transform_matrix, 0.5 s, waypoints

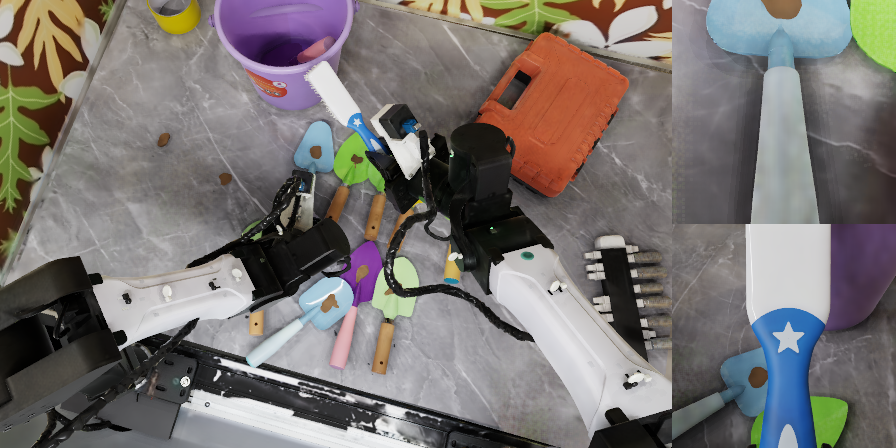R 397 7 149, 44 75 -49, 86 -51 0, 22. L 304 105 16, 65 6 -75, 7 -100 -2, 24. Camera 146 3 756, 21 6 -98, 25 -97 0
right matrix: 0.251 0.861 0.443 0.397 0.427 -0.509 0.748 0.007 0.869 0.001 -0.495 0.149; gripper: 0.022
left matrix: 0.754 0.070 0.654 0.304 0.040 -0.997 0.061 0.105 0.656 -0.020 -0.754 0.016; gripper: 0.024

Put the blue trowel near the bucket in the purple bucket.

right matrix: 0.229 0.882 0.413 0.392 0.443 -0.472 0.762 0.016 0.867 0.008 -0.498 0.150; gripper: 0.000
left matrix: 0.752 0.083 0.654 0.292 0.048 -0.996 0.071 0.111 0.657 -0.022 -0.753 0.072; gripper: 0.000
